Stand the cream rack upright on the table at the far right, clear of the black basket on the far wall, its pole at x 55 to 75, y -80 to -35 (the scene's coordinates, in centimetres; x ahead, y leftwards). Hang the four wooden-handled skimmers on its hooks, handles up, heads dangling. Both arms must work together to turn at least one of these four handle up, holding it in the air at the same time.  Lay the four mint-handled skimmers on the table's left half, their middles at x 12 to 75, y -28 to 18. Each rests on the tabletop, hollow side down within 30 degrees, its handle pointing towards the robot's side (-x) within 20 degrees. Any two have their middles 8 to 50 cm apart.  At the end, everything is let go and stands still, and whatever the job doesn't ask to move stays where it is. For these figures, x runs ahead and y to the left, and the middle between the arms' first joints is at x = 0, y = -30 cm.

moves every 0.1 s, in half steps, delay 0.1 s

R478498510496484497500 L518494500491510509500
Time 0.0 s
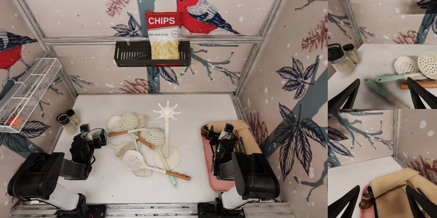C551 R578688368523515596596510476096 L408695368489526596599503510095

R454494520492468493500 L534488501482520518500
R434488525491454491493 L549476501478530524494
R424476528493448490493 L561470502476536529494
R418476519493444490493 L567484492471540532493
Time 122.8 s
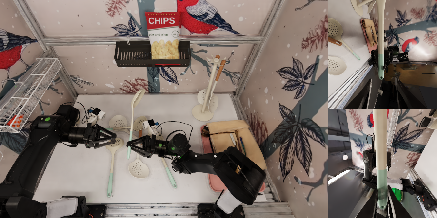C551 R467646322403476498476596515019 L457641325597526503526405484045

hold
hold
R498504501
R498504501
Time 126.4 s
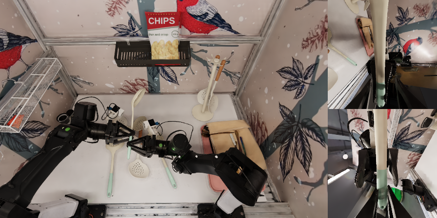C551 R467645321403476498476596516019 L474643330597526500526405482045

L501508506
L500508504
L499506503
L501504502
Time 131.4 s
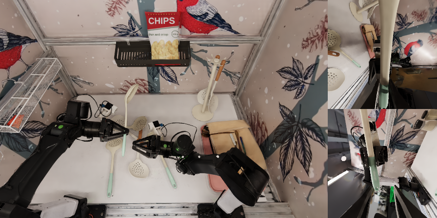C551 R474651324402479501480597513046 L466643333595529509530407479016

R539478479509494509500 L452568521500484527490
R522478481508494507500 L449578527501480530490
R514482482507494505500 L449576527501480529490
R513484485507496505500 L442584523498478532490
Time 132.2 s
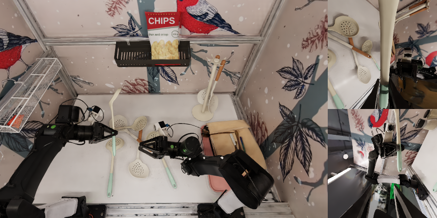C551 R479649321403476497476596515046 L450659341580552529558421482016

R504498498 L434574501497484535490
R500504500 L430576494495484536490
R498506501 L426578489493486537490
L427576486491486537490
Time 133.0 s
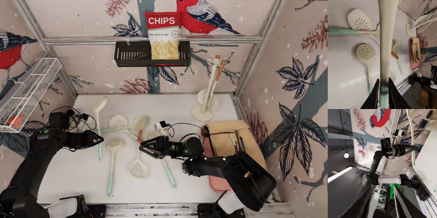C551 R479648321403475497475595516046 L428675341552576539584446493016

L424572457482492537490
L427568455480492536490
L427568446478494537490
L427566442475496536490
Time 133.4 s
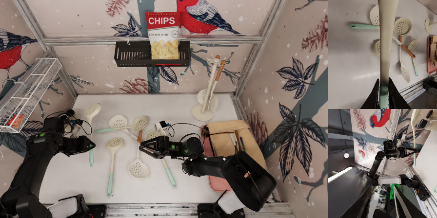C551 R479648321403475497475595516046 L417683337536585538592461499016

L428564439474496535490
L431562431472496534490
L433560426470498534490
L438556423468498531490
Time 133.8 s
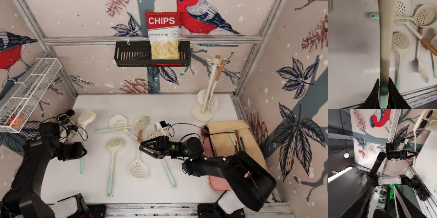C551 R479648321403475497475596516046 L406689330520593531597478504016

L440556418466500530490
L440556413463500529490
L448554414464500526490
L463566429469502519490
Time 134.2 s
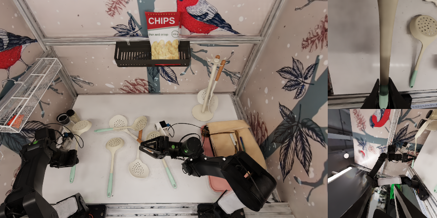C551 R479648321403476497476596516046 L396695321506598520600493506016

L480578445477502513490
L491568462484500508490
L491562478489498505490
L490554489495496504490
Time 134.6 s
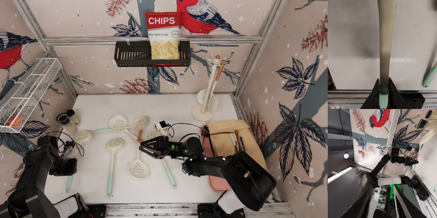C551 R479649321403476498476596516046 L395703316502599512600498504016

L495558489495496503490
L498550486491496500490
L498544486491496500490
L498540487493496499490
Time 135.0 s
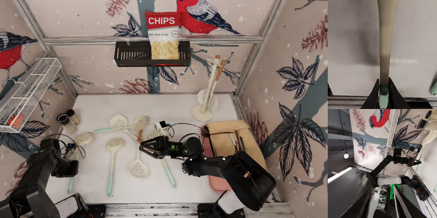C551 R479649321403476498476596516046 L394709317500599513600499503016

L500542482491496500490
L501536479490496498490
L501536479490494498490
L503536479490494498490
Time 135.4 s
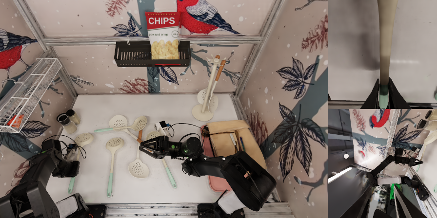C551 R479649321403476498476596516046 L393711317500599514600500503016

L505540478490494498490
L505538478490494498490
L505532478490494498490
L503526479490494498490
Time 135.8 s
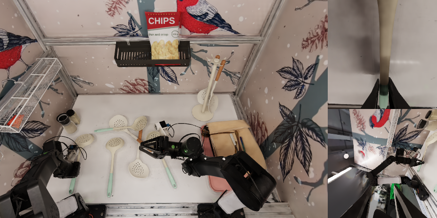C551 R479649321403476498476596516046 L393714317500599514600500503016

L505524478490494498490
L506524475488494497490
L508524474488494497490
L508524474488494497490
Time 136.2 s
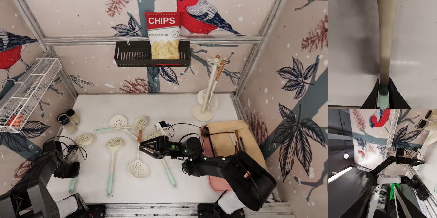C551 R479649321403476498476596516046 L393714317500599514600500503016

L505518478489496496490
L502510486495496498490
L501504493
L500502496
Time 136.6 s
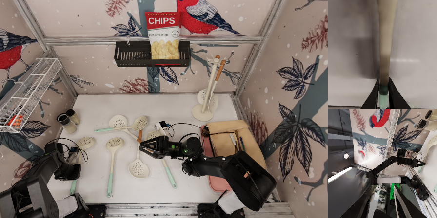C551 R479649321403476498476596516046 L394717315501600510600499504016

hold
hold
hold
hold
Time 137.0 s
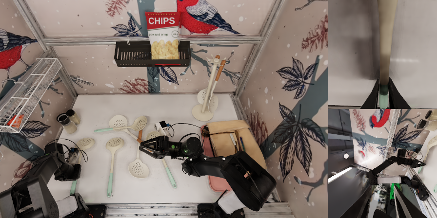C551 R479649321403476498476596516046 L394717314501600509600499505016

hold
L501498502500500500527
L501498502500500500527
L501498502500500500522
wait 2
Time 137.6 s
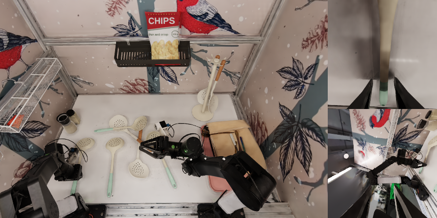C551 R479649321403476498476596516046 L394717314501600509600499506041

hold
L500478500
L500460500
L501438502
L502426499
L504418498495504498500
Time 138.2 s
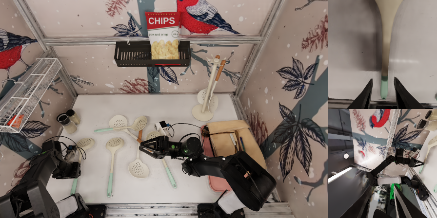C551 R479649321403476498476596516046 L393709316499599512600500506041

L505414497492508497500
L506426517488524499500
L508444534487540500500
L510464548483550502500
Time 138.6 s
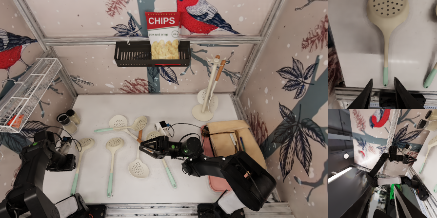C551 R479649321403476498476596516046 L392697320498599513600501501041

L507472556483554502500
L508472563487556504500
L508472567487558506500
L514478566487560506500
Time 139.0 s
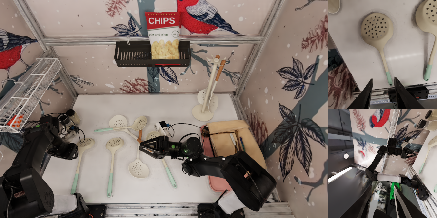C551 R479649321403476498476596516046 L393690334500600508596503473041

L517484567487560504500
L521490567487558504500
L524494568487558504500
L528498567487558504500
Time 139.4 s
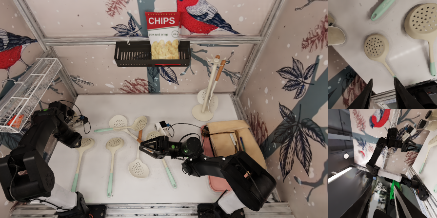C551 R479649321403476498476596516046 L395687347499600505585504448041

L531502565487558504500
L535508563485560505500
L539512563485560505500
L543518561485560505500
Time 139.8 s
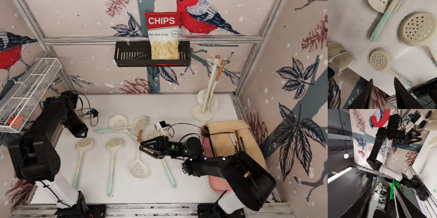C551 R479649321403476498476596516046 L400686361497600503567504426041

L546522558485558505500
L547524551485556505496
L543526539485550505500
L537526526485544505500
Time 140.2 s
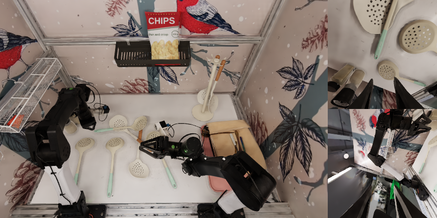C551 R479649321403476498476596516046 L408689373495600502546504411038

L522520509487530504500
L519520507487526502500
L516520506487522502500
L520522508489522501500
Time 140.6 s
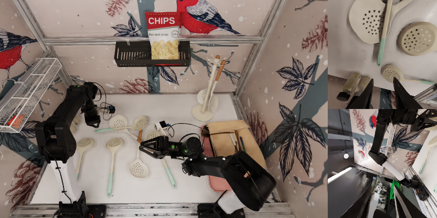C551 R479649321403476498476596516046 L411690376494600501535503407038

L520524506487522502500
L519522502487520502500
L517520503490518503500
L516520501490516503500
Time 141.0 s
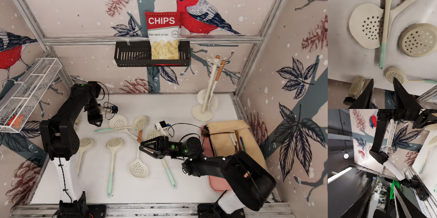C551 R479649321403476498476596516046 L413691379494600500527502404038

L516522501490516503500
L512520501490514503500
L508520498489512501500
L505516493489508501500
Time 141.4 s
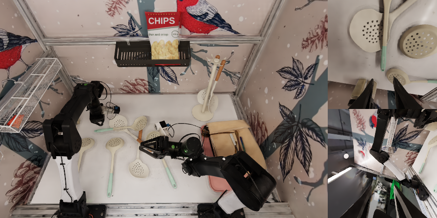C551 R479649321403476498476596516046 L415692380493600500523502403038

L505516491489508501500
L504516489491506500500
L505516491491506500500
L504514494492506502500
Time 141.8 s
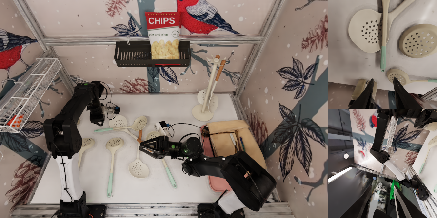C551 R479649321403476498476596516046 L415692380493600499522501402038

L504512494494504501500
L503506496
hold
hold
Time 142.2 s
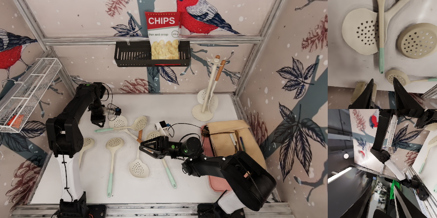C551 R479649321403476498476596516046 L416694379493600496520498402038

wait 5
L493526499504500498500
L486552498506500499500
L485556501508500498500
L487538515516500497500
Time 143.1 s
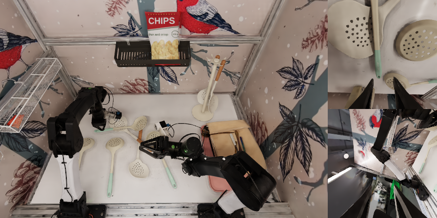C551 R479649321403476498476596516046 L415704375492599490519492402038

L486518531523498498500
L487514528523498498500
L491508522519500498500
L493504521516500497500
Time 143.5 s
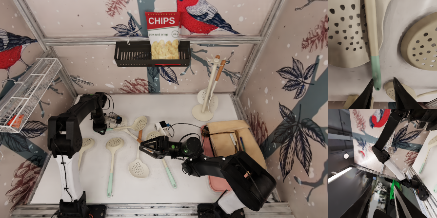C551 R479649321403476498476596516046 L414710376492600494519496402038

L494498520516500497500
L495498518514498498500
L495500513512498497500
L495500513510498497500
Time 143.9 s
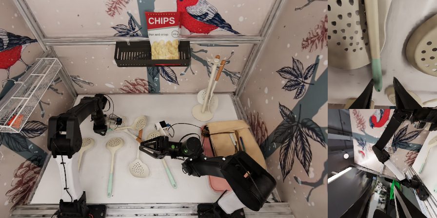C551 R479649321403476498476596516046 L414713377493600496519498402038

L494502512510498497500
L495500509508498498500
L495498507507498497500
L495494509507498497500
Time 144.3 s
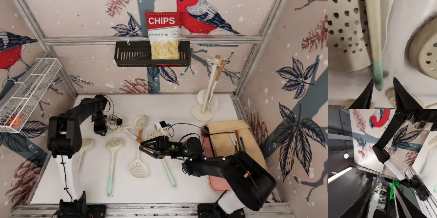C551 R479649321403476498476596516046 L413714377493600497519499402038

L495494507505498497500
L496492506505500497500
L497492504
L497492504
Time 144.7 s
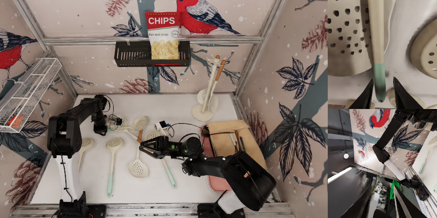C551 R479649321403476498476596516046 L413715378493600498519500402038

L500492504
L503488505
L503488505
L504492503
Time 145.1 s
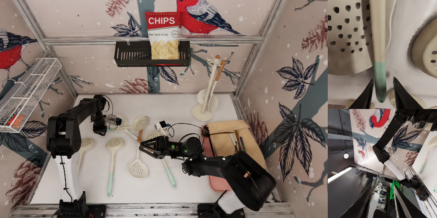C551 R479649321403476498476596516046 L413714378493600500519501402038

hold
hold
L500502500500500500462
L500502500500500500462
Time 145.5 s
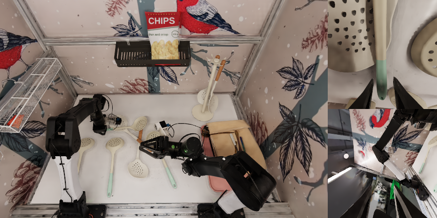C551 R479649321403476498476596516046 L413713379494600501519502402019

L499502498498500501482
L499502498498500501481
L499502498498500501481
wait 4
R507486501512508506500 L500472500
R515472504522518509500 L501442502
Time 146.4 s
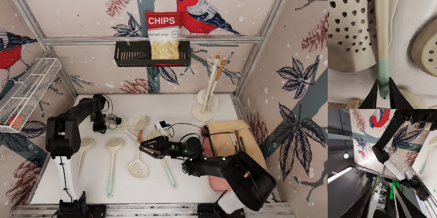C551 R479649321403476498476596516046 L413713378494600500519501402020

R515470504522520509500 L500438504
R523460502528526513500 L500420504
R526454503531530514500 L500412496
R521464503526526512500 L501422493
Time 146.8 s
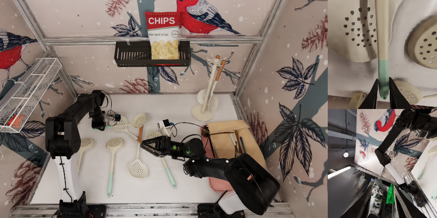C551 R481645322404472504474592528046 L413706380494600500519501402020

R523464502528526511500 L511414495503498496490
R523464502527528509500 L522412491505496493490
R523468498525526510500 L526418494505494491490
R523464498525526510500 L551426495509490482490
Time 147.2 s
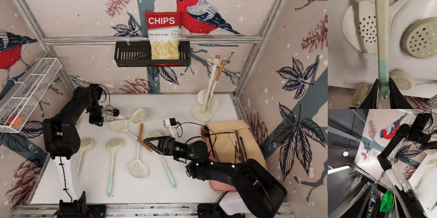C551 R485641323407466512474586543046 L413695380494600501519503402020

R524470499524528508500 L575436495512488474490
R525470501524528508500 L590446494514486469490
R529468499524528508500 L598446497516486464490
R529470499523530507500 L598446495514484460490
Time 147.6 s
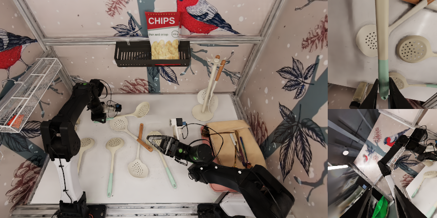C551 R488635324411459520478578558046 L423686379505600506524505403020

R529472499523528507500 L595452499512484461490
R530474499522530505500 L598450500511484459490
R531478500522530505500 L600448496510486457490
R531480500520530504500 L599444494510486457490
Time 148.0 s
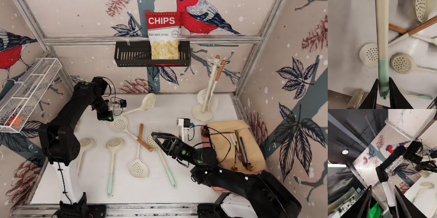C551 R493631324416453527484570570046 L436681378520597511531504405020

R531480500520530504500 L599438490510488455490
R533480500520532504500 L599432490510490455490
R533482500519532502500 L600432487509490454490
R533482500517532503500 L599430483506492453490
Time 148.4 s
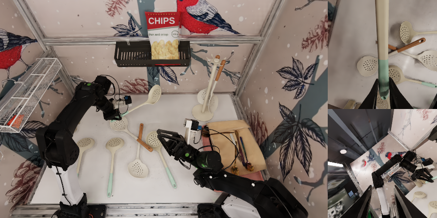C551 R498627324422448534493561579046 L448674375536592514536501407020

R534484501516532501500 L596430478504494454490
R534488501513532500500 L593426477502496453490
R523496502509524500500 L571442486502496463490
R512502503504516498500 L569440482502498463490
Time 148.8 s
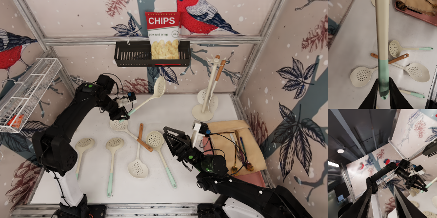C551 R504623324429442540504553585046 L460666371551585515537494407020

R502510504500508496500 L573436476500500462490
R498510501 L582428467500502458490
R497510499 L568434476502502463490
R497508499 L565432469500504462490
